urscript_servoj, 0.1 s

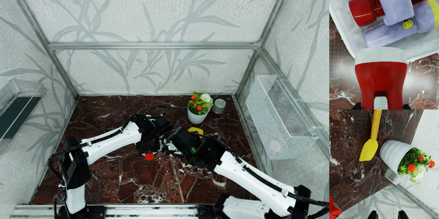R joints 51 64 64 -60 38 -60, 243 -170 249, 73 -8 -68, 68 23 70, 20. L joints -52 111 98 -74 -10 -62, 251 19 141, 17 8 -98, 16 -99 -5, 38. Camera -119 -62 880, 64 0 -77, 0 -100 -1
servoj([0.8925, 1.1257, 1.1163, -1.0425, 0.6670, -1.0540]) # right
rq_move(201) # right
servoj([-0.9155, 1.9360, 1.7098, -1.2973, -0.1803, -1.0777]) # left
rq_move(152) # left

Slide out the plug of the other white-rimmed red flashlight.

servoj([1.0585, 1.1710, 1.0767, -0.9818, 0.7597, -0.9483]) # right
servoj([-0.9104, 1.9299, 1.7321, -1.3081, -0.1514, -1.0925]) # left
rq_move(255) # left
